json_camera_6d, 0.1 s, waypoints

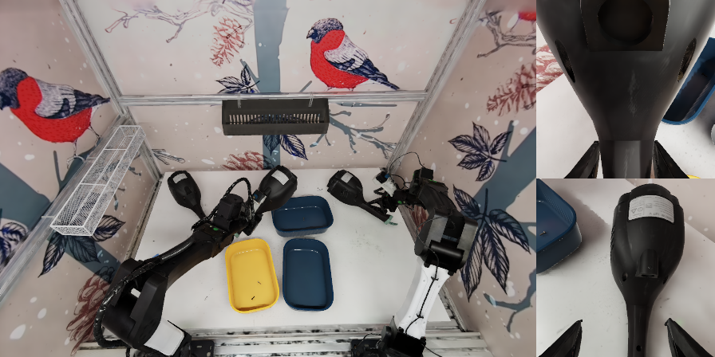R 428 80 983, -59 10 80, 62 -59 52, 72. L -46 122 869, 45 -15 88, 74 61 -28, 45. Camera 896, 0 -67 -74
{"right": {"position": [0.428, 0.080, 0.983], "rotation": [-0.523, -0.802, -0.289, 0.616, -0.590, 0.522], "gripper": 0.072}, "left": {"position": [-0.046, 0.122, 0.869], "rotation": [0.498, -0.777, -0.384, 0.740, 0.612, -0.279], "gripper": 0.045}}

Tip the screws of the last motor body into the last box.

{"right": {"position": [0.428, 0.080, 0.983], "rotation": [-0.518, -0.805, -0.290, 0.619, -0.587, 0.522], "gripper": 0.073}, "left": {"position": [0.004, 0.116, 0.833], "rotation": [0.496, -0.617, -0.611, 0.571, 0.762, -0.307], "gripper": 0.000}}
